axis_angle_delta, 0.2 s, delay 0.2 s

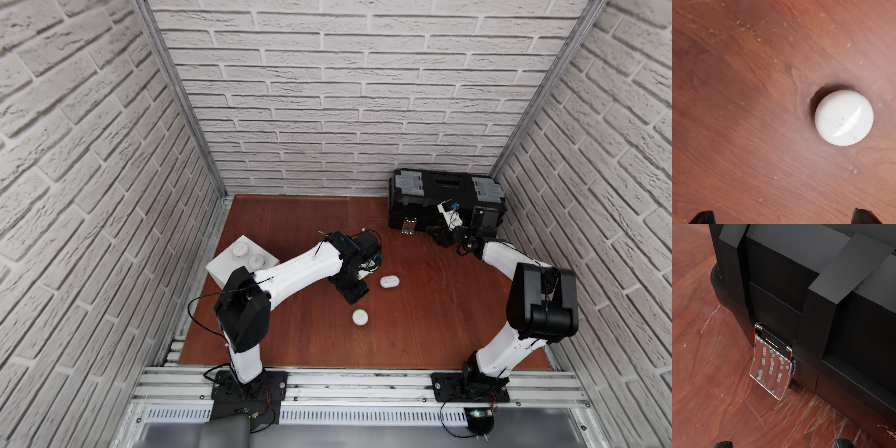R 468 -275 138, 71 48 -52, 55 -83 -2, 43. L 228 33 124, 5 -10 -99, -79 -61 2, 61. Camera -121 81 877, 63 -1 -78, 0 -100 2

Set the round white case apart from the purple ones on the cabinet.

right position: 0.0 0.0 0.0; gripper: 4.4
left position: -2.6 -3.0 -3.3; rotation: 0.36 -0.20 0.91 3.0; gripper: 6.0
